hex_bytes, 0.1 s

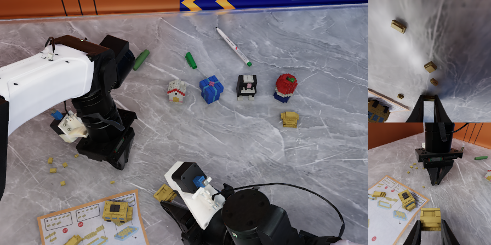R -4 617 253, -70 42 58, 64 -1 77, 26. L -105 686 358, 17 97 -16, 40 8 92, 14. Camera 703, 2 84 54, 100 -2 0

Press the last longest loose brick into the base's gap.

800800800800800800FFF7FF8067FD8037FF815E47
